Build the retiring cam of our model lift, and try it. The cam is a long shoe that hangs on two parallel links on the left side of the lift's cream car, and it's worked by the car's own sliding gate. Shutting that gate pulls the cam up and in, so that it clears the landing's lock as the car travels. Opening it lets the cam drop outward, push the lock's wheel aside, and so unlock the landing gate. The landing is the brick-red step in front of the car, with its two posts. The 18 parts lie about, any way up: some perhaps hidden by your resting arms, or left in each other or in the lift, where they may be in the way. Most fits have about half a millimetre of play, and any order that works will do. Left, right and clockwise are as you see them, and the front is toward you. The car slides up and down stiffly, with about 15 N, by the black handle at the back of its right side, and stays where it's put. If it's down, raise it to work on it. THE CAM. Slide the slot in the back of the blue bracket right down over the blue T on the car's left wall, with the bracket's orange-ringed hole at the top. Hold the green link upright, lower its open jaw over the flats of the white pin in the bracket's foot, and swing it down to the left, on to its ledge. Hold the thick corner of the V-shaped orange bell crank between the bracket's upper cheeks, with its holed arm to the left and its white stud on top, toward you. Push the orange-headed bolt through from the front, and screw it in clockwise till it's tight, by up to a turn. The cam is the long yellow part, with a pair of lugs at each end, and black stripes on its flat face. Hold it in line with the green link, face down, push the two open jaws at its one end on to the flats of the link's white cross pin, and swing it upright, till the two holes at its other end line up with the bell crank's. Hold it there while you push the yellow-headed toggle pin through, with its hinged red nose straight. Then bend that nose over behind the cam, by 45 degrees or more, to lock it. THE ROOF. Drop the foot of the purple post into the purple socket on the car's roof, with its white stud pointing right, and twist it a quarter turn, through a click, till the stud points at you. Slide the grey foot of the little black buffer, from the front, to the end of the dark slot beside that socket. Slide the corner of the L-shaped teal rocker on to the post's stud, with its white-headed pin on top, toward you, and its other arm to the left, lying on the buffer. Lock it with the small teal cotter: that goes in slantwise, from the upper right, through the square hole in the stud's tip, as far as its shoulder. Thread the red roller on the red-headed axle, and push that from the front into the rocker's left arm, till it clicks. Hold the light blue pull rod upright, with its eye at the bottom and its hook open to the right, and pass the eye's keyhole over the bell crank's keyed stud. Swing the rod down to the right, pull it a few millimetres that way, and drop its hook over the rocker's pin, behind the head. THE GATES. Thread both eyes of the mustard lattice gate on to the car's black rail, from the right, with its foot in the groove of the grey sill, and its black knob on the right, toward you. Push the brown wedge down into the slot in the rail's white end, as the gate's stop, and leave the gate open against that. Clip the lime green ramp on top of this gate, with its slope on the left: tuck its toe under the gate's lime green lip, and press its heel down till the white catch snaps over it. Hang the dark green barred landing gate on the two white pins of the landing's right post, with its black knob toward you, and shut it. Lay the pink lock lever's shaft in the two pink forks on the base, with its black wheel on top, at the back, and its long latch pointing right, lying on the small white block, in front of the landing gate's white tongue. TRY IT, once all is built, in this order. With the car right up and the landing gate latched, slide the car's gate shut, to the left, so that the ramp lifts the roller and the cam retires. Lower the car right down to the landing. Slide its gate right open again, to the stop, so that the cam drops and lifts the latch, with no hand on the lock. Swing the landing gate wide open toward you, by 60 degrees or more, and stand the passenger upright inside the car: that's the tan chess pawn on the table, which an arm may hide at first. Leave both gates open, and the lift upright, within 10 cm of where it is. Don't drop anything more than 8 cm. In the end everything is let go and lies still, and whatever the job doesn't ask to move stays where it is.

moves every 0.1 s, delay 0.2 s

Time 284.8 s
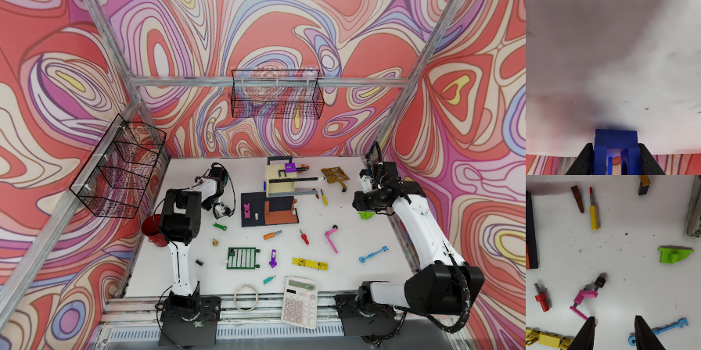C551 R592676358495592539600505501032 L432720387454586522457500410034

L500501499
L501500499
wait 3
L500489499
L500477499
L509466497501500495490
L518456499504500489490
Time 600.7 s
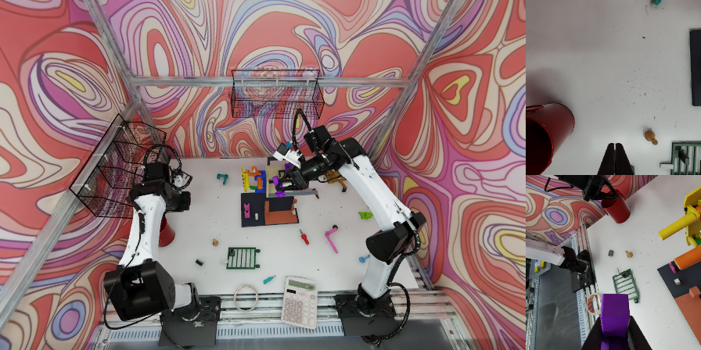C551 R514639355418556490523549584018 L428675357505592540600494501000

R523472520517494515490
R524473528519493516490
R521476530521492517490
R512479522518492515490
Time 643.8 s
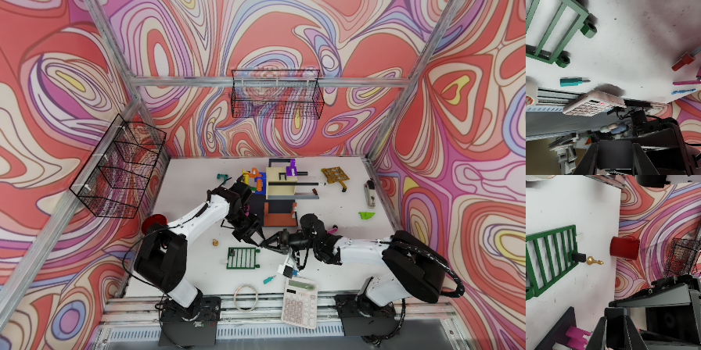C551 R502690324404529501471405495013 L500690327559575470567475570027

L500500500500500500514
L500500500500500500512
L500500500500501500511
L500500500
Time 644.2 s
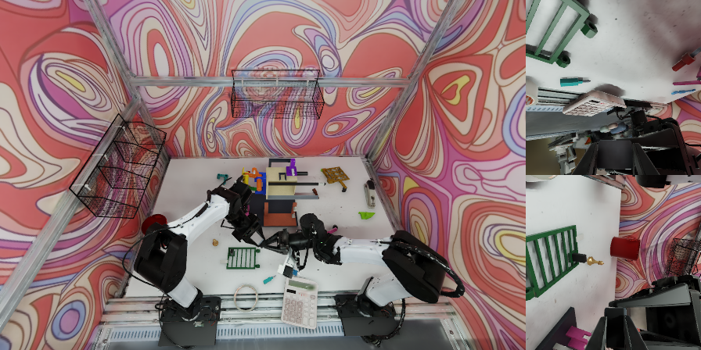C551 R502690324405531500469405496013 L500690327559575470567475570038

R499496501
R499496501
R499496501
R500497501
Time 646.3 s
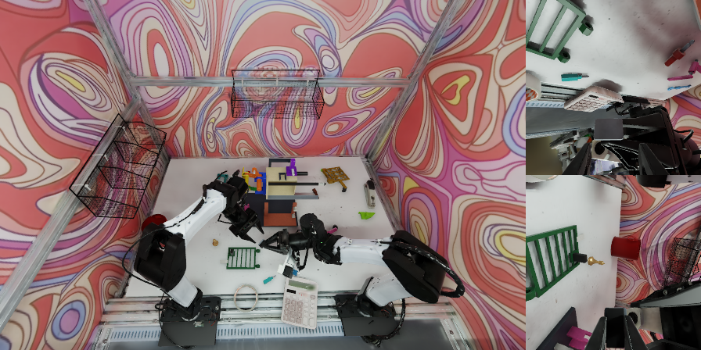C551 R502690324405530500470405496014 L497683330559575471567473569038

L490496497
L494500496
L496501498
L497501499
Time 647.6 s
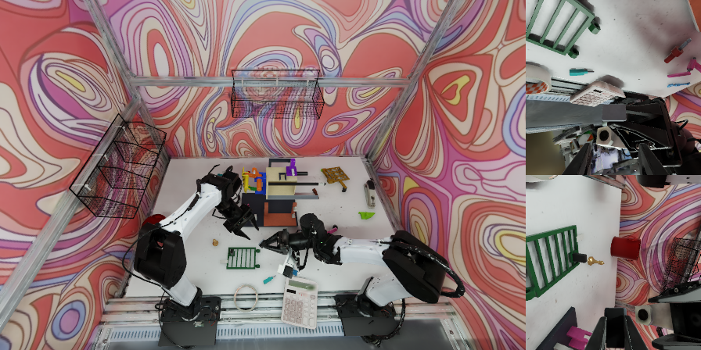C551 R502690324405530501470405495014 L493681330558575469568475568038

L459497516518510512500
R500493509496505501490 L455496517521513513500
R498485517493509502490 L452496516522514514500
R498475527488513504490 L452494515522515515500
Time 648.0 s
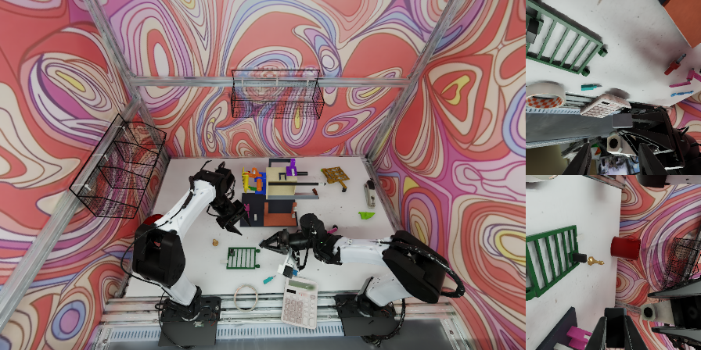C551 R502690324405530501470405496014 L483681336550583477574472561038

R496467534485516505490 L452492516523515515500
R497472530488513504490 L465493511518512512500
R498472529486514504490 L465493512518511512500
R500474529484515504490 L462493514520512512500
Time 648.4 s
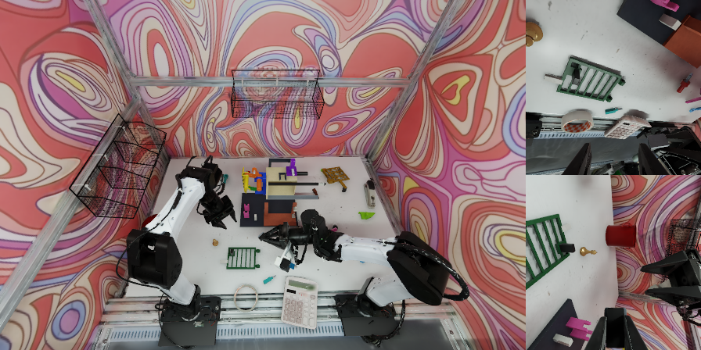C551 R501682331404526510475404509014 L469680341537592488584472547038

R501469533481517505490 L455492519523513513500
R502465536480518505490 L452491522525513514500
R504466534479518505490 L453493523525514515500
R505469532478518505490 L454495523524515516500
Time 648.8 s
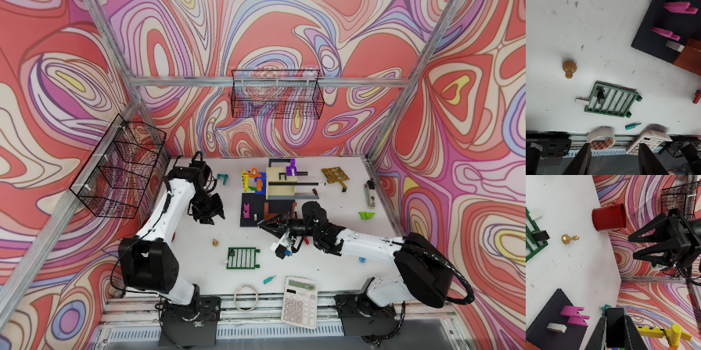C551 R501674339405525520481406527014 L457678345528596500590474535038

R507473529477518504490 L453497523524515517500
R507475528476518504490 L453496524524515517500
R508475526477519504490 L453494525525515516500
R510475525477519504490 L455492528526515516500
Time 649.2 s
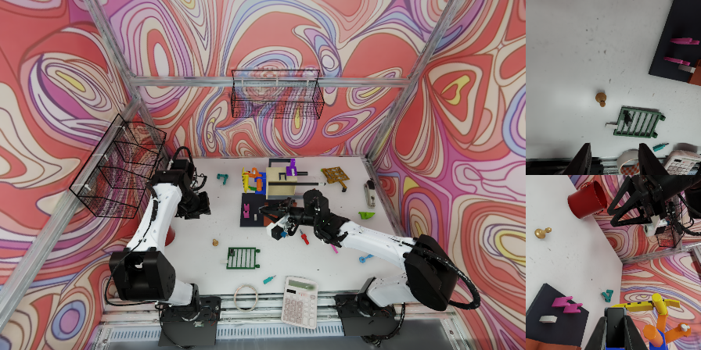C551 R502665348409526531491412548014 L444678349517597516596480520038

R511476523477519504490 L460492526523514515500
R511477523478520505490 L465492524520512513500
R512478520478520505490 L477492519515509510500
R512479519478520504490 L487493514512506507500
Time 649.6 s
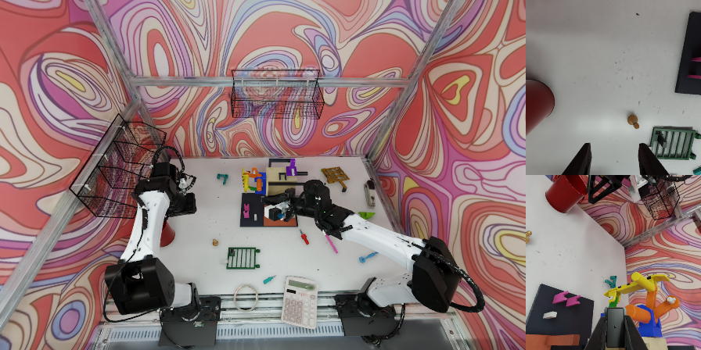C551 R503658355414530541505424565014 L431677354509595531599489507038

R512479517479521505490 L495493511509504505500
R512478516480521505490 L497494508508502504500
R513482515480522505490 L497494508507501503500
R513484515481522505490 L497494507507501503500
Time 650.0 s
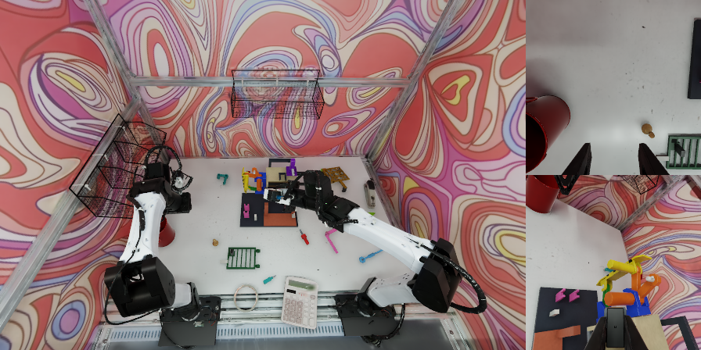C551 R506652360422536551521438576014 L428677356507594534600492502038

R512485514482523505490 L498494506506500503500
R510488512482523505490 L498496504504500502500
R508492511482523505490 L498499503
R507496512482523505490 L498501502
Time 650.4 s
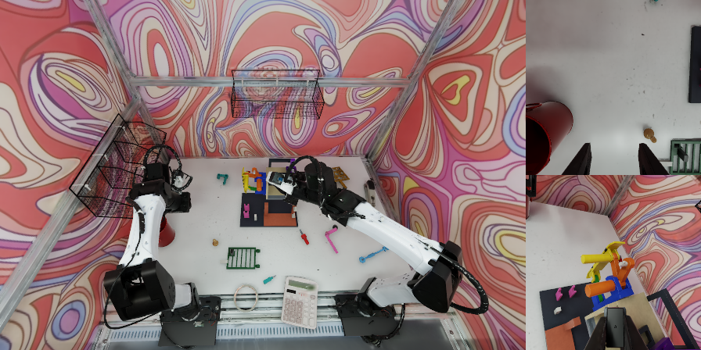C551 R511644363432540561541452578014 L428675357505592540600494501038

R507500512482524505490 L500501500
R507501512483525505490
R507501511484525505490 L500502499
R507502511486526506490
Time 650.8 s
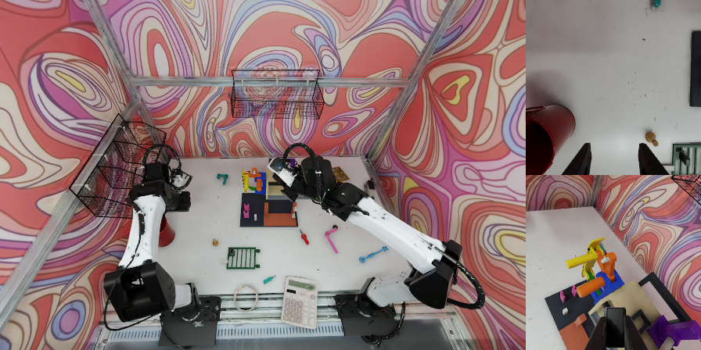C551 R513641365443547568560467573014 L427675358505591541600495501038

R507505510486526506490
R506507510487526506490
R505510510487526506490
R505511509488527506490
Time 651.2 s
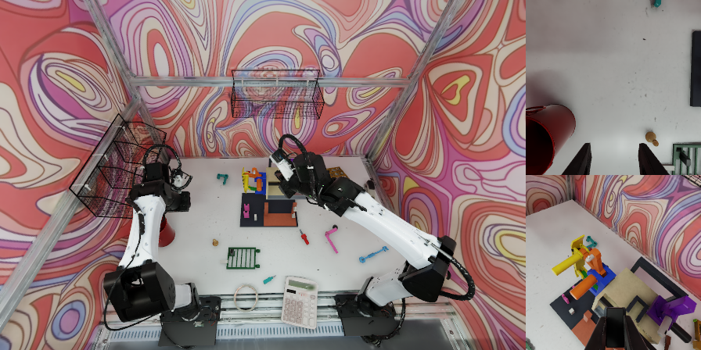C551 R514640367457553573577480560014 L427675358505591541600495501038

R505515507488527505490
R505518506488527505490
R506522506489527504490
R506524505489528504490
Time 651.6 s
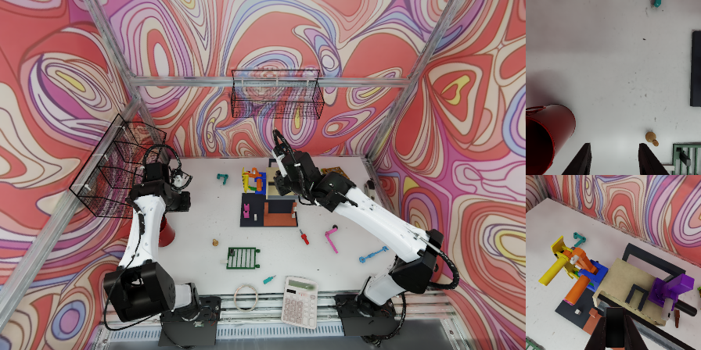C551 R515642368471559575591491542013 L427675358505591541600495501038

R506527504490528503490
R506526503491527502490
R506521502494520501490
R507517503496517500490
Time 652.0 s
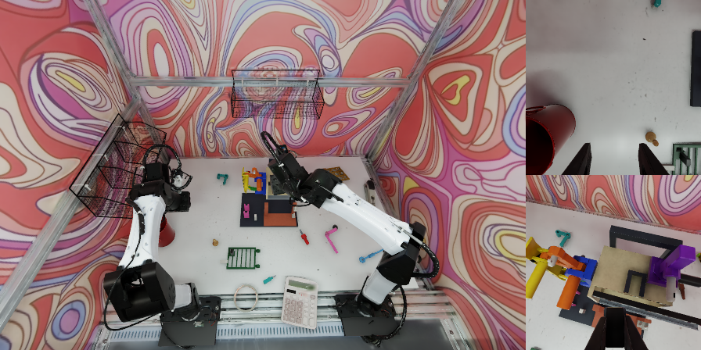C551 R516649369487566574598499519013 L427675358505591541600495501038

R508514504497515500490
R505513505498513499490
R504513506499509498490
R505512508500506497490
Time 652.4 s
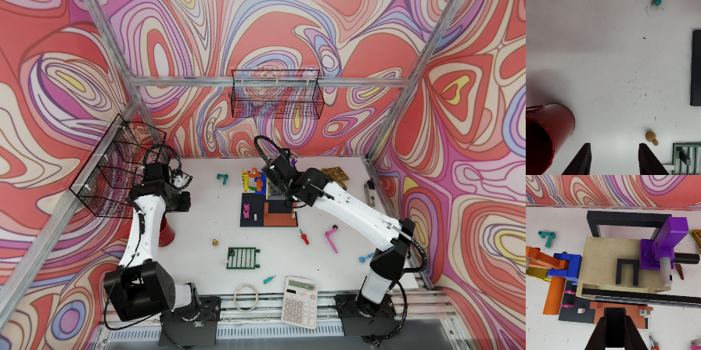C551 R518653369495570572600502504013 L427675357505591540600495501038

R506510509500504497490
R507512510500503496490
R505511509501502497490
R504509509501502497490
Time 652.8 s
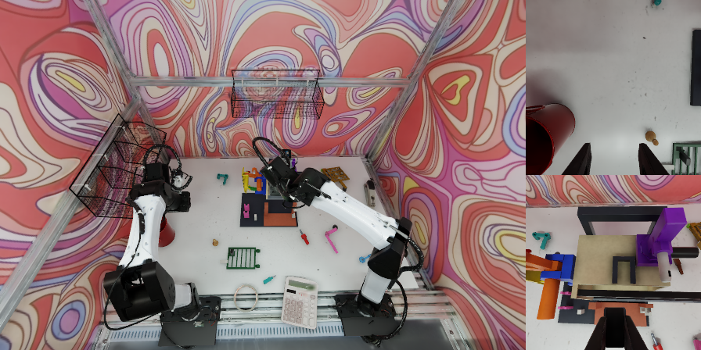C551 R518654369497570571600502502013 L427675357505591540600495501038

R503505507
R502501506
R502501506
R502501505
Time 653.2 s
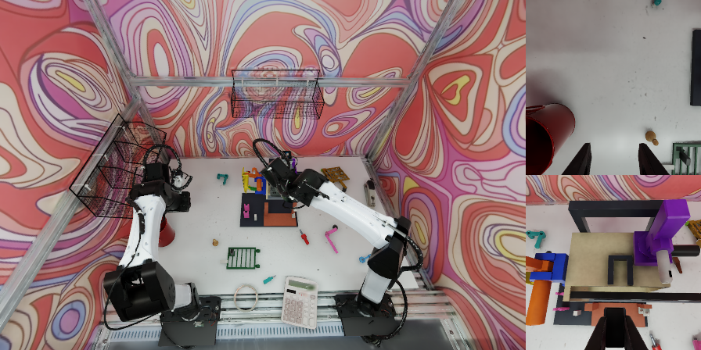C551 R519656370498571571600502501014 L427675357505591540600495501038

R502502505
R502502504
R501502503
R500503502
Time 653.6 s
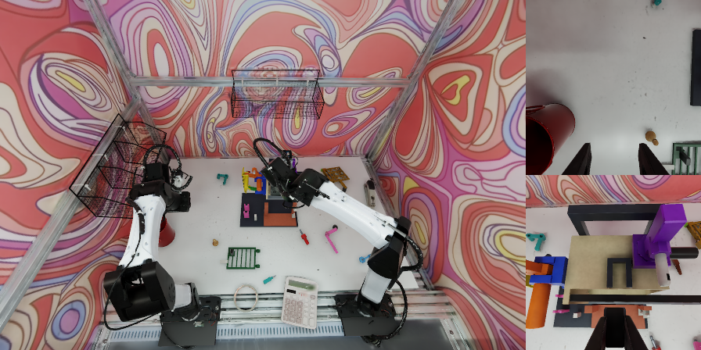C551 R520656371499570572600501500014 L427675357505591540600495501038

R499503501
R499503501
R499502500
hold
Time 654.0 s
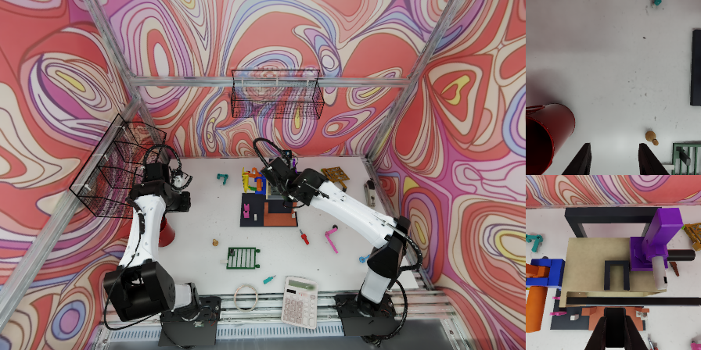C551 R520656371500570572600500500014 L427675357505591540600495501038

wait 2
R500502502
R500504505
R501505506
R501508507501500500490
R501510506
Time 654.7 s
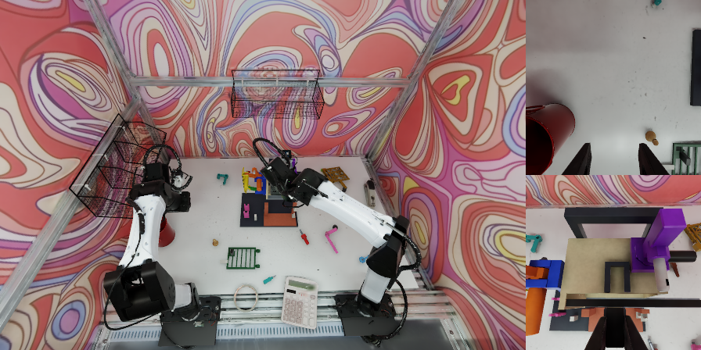C551 R520656373501569572600500499014 L427675357505591540600495501038

R500509506
R500504505
R499502503
R499503500
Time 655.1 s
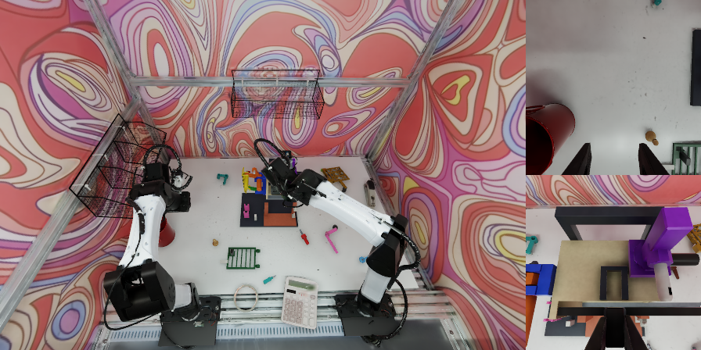C551 R521659374501569573600499499014 L427675357505591540600495501038

R499504499
R499504499
R499503499
R499502499
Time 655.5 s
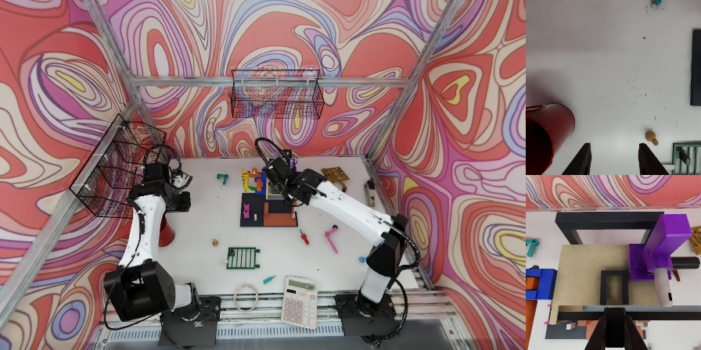C551 R521659375501568573600499499014 L427675357505591540600495501038

hold
hold
hold
hold
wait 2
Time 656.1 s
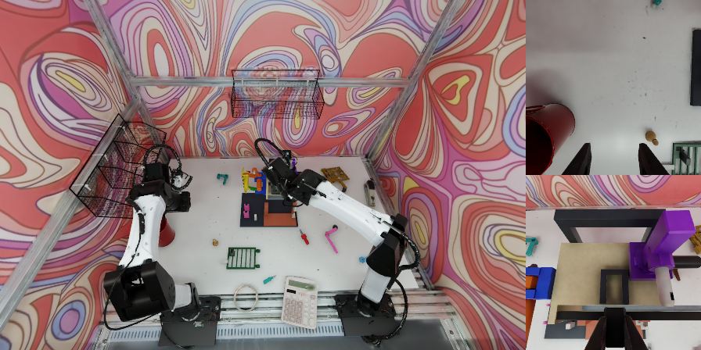C551 R521659375501569573600499499014 L427675357505591540600495501038

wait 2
R500500502
R501500504
R501501506
R501502507
R500505506
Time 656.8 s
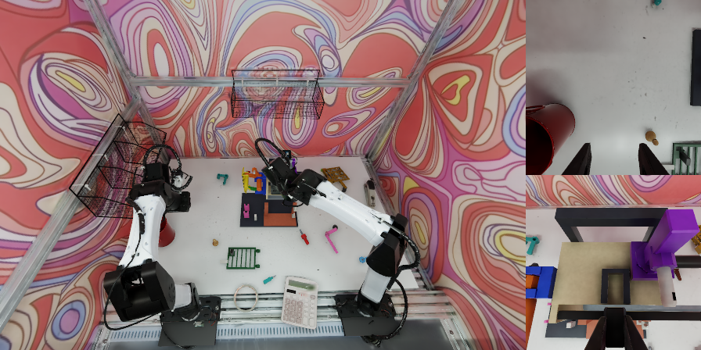C551 R521659375500569572600500500014 L427675357505592540600495501038

R499507504
R499506504
R500503504
R501502503
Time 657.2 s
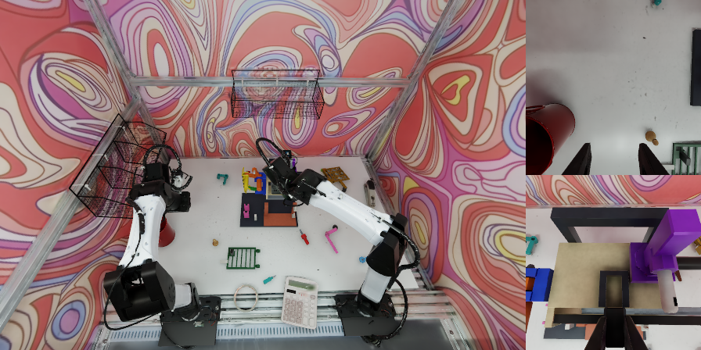C551 R521661376500569572600500500014 L427675357505592540600495501038

R502503502
R500503502
R499503501
R499503500
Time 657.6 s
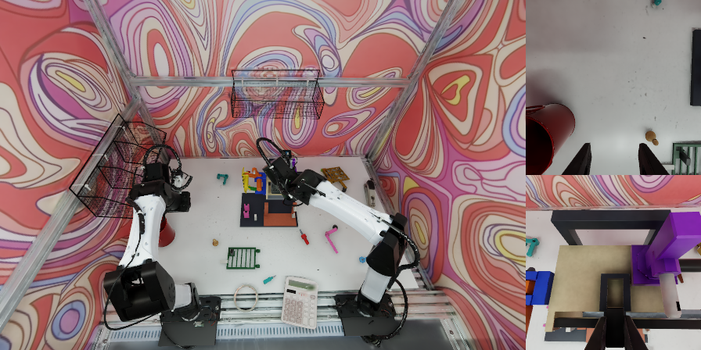C551 R520661377500568573600501500014 L427675357505592540600495501038

R498503500
R500502500
R501502500
R501502503
R501501505
R501501505
R500501504
R500501502
R500501502
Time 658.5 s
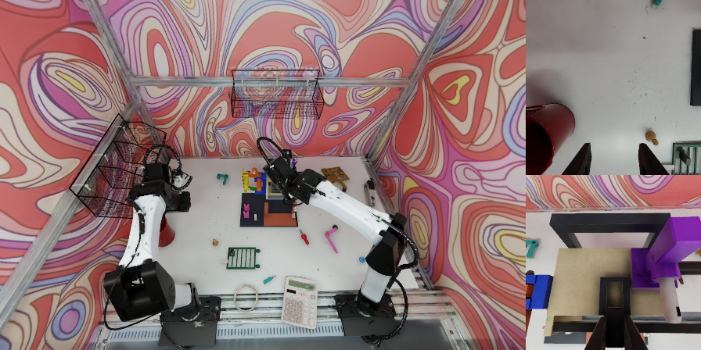C551 R521661377500568573600501500014 L427675357505592540600495501038

R500501502
hold
hold
hold
hold
